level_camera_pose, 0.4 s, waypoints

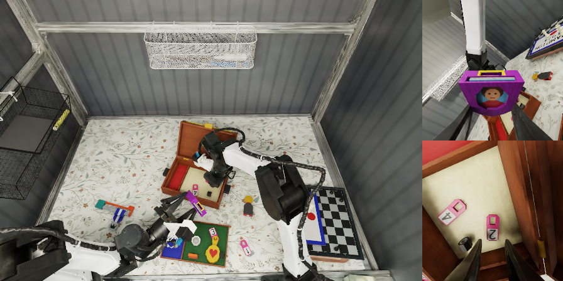R 11 849 490, -15 98 11, 61 1 79, 40. L -69 688 322, 70 -10 70, 49 79 -38, 61. Camera 882, 0 77 63, 100 0 0
R503712372485598511561501579040 L483672331570490570549579462061

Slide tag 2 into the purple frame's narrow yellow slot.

R502717372485598511561500579040 L483672330570489570549578462020
